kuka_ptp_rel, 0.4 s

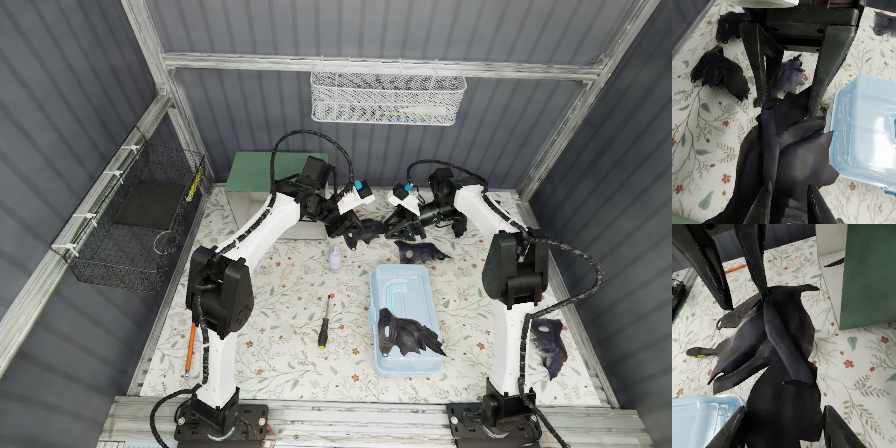R joints 7 129 112 -66 -61 -67, 432 -96 169, -7 88 -48, 97 -6 -24, 46. L joints -26 117 108 -47 37 37, 414 -6 210, 14 -73 -67, -97 -23 6, 20. Camera -114 58 877, 62 -1 -78, -1 -100 1

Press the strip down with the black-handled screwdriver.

R: PTP_REL {A1 0.00, A2 0.00, A3 0.00, A4 0.01, A5 -0.13, A6 0.00}
R: GRIP(35.2)
L: PTP_REL {A1 -6.23, A2 -15.28, A3 -18.46, A4 2.69, A5 -20.46, A6 -22.85}
L: GRIP(50.1)
